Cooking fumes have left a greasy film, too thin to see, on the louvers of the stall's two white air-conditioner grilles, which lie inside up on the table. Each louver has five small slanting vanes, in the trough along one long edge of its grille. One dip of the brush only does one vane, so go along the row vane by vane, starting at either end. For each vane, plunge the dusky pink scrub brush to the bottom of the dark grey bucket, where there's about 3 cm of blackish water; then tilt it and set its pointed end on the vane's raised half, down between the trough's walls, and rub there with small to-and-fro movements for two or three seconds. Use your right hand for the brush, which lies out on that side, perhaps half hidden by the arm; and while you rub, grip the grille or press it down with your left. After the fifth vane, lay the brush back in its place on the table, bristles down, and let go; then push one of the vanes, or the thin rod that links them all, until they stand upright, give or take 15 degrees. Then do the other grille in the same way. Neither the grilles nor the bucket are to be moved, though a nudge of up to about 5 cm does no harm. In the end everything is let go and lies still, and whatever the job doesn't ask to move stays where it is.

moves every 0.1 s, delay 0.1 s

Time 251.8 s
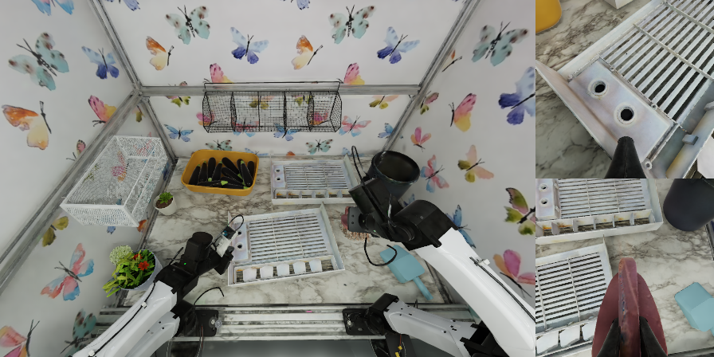C551 R570637324510583555599495489017 L468684315544569557579500438000

R515474539508497505490 L496506496497499502500
R516474541509497505490 L496506496497500502500
R516473541510497505490 L497506496497500502500
R517472542511497505490 L496506496497500502500
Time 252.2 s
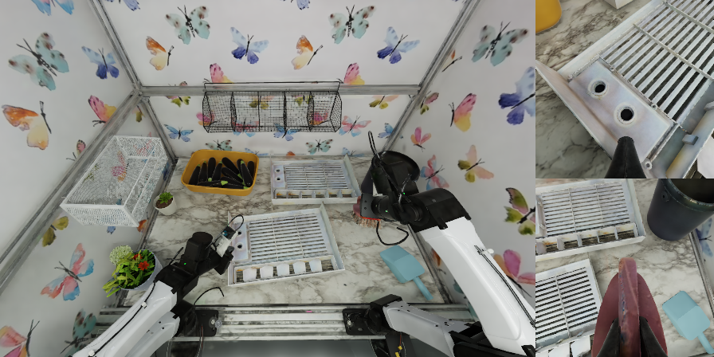C551 R582633334515582555598494483017 L468684315544569557579500438000

R517471543511497505490 L496506496497499502500
R519471544512498504490 L497506496497499502500
R519470545512498504490 L496506496497499502500
R520470545513498503490 L496506496497500502500
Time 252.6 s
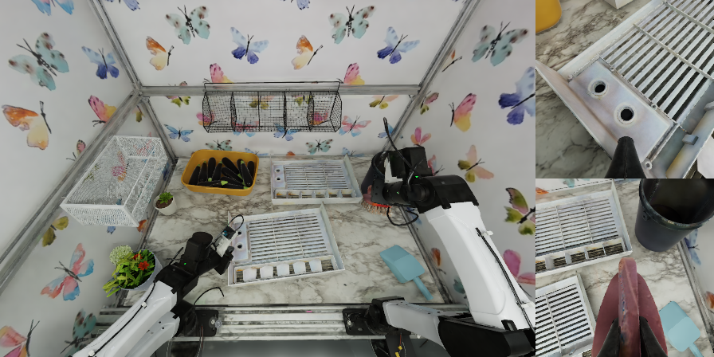C551 R591630343518581555597494477017 L468684315544569557579500438000

R521470546513498503490 L496506496497500502500
R522470546514498503490 L496506496497499502500
R523471547514498503490 L496506496497499502500
R524473547514498502490 L496506496497499502500
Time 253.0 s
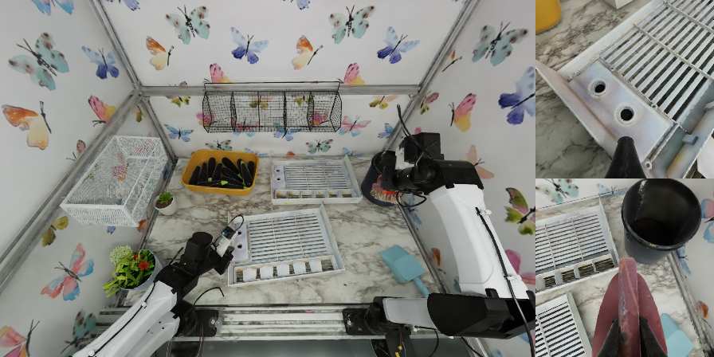C551 R600627352520580556596495473017 L468684315544569557579500438000

R525474548514497502490 L496506496497500502500
R526475548514497502490 L496506496497500502500
R527476548514497502490 L497506496497499502500
R527477549514497501490 L496506496497499502500
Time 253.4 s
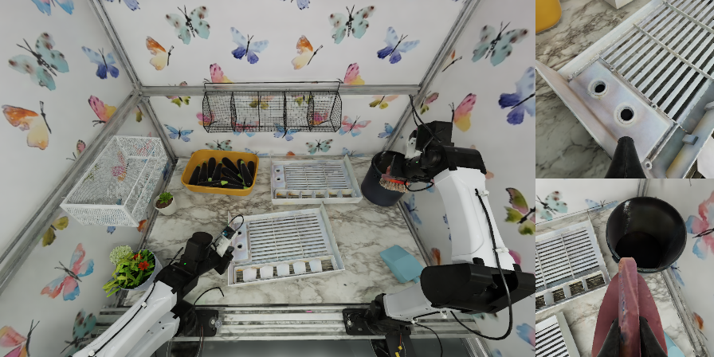C551 R611626362523580556595495469017 L468684315544569557579500438000

R526478548514496501490 L496506496497499502500
R526481549513496501490 L496506496497500502500
R532486553513497500490 L496506496497500502500
R532492551511498500490 L496506496497500502500
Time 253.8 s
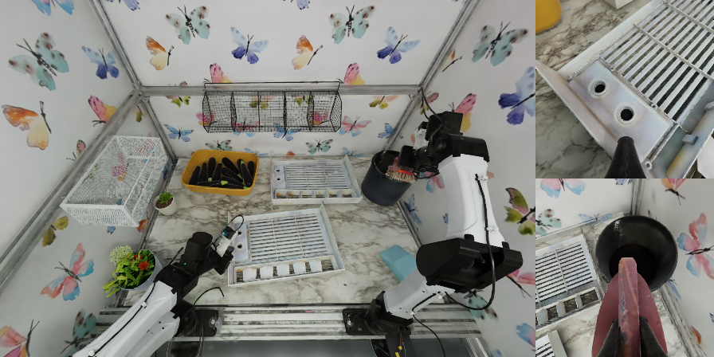C551 R622626373524579557594496465017 L468684315544569557579500438000

R524499545508497501490 L497506496497500502500
R518503541507496502490 L496506496497499502500
R514508537505495504490 L496506496497499502500
R509517531502495505490 L496506496497499502500
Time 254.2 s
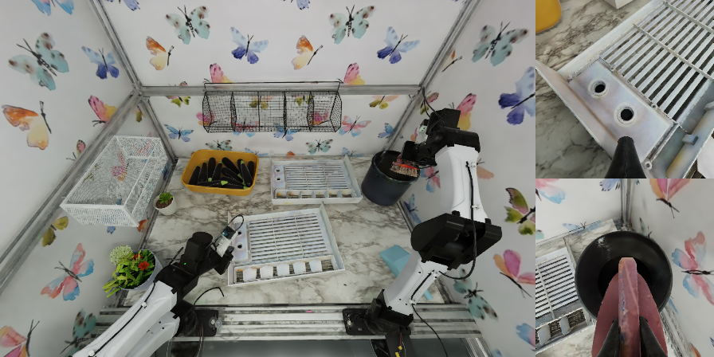C551 R630633384525580554593495463017 L468684315544569557579500438000

R506524526500495505490 L496506496497500502500
R502527523499495506490 L496506496497500502500
R500528522499495506490 L497506496497499502500
R500528523500496506490 L497506496497500502500
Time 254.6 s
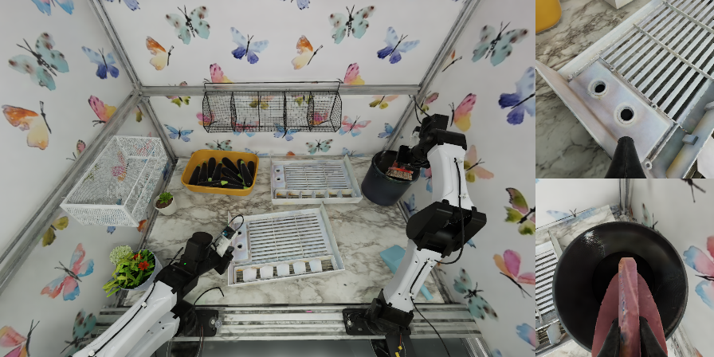C551 R633646388522586547593496464017 L468684315544569557579500438000

R500531520499496506490 L496506496497499502500
R500538517497497506490 L496506496497500502500
R499543514495497507490 L496506496497499502500
R500537514497497507490 L497506496497499502500
